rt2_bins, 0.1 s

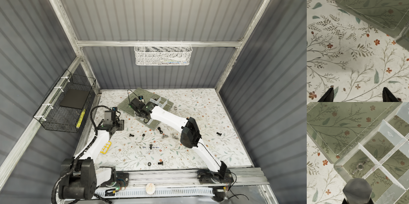R 395 136 130, 56 16 -82, 17 -98 -8, 15. L 323 296 114, 62 0 -78, 0 -100 0, 59. Camera -118 68 880, 63 -2 -77, -3 -100 0

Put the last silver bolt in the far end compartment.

0 128 128 128 128 128 128 255 128 128 128 128 128 128 93
